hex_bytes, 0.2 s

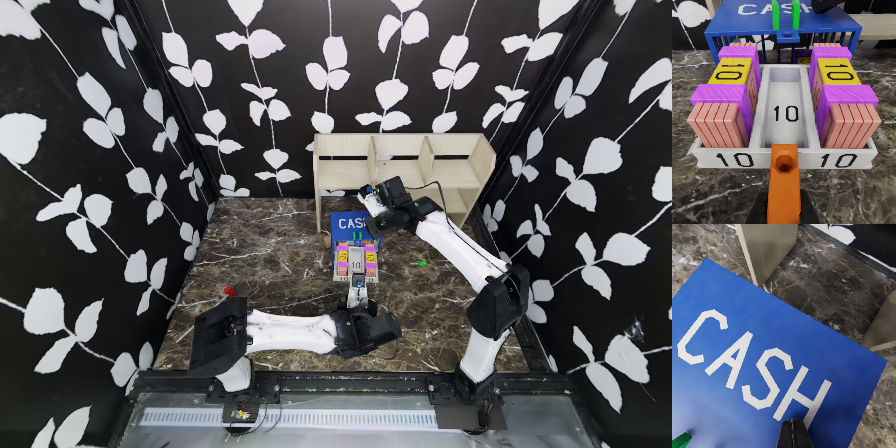R 111 662 545, -34 80 49, 82 0 57, 2. L 62 718 353, 4 38 92, 100 0 -5, 16. Camera 883, 1 77 64, 100 -1 0

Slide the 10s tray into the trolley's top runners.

800800800800800800F7D82682D85B8388047CDFFF
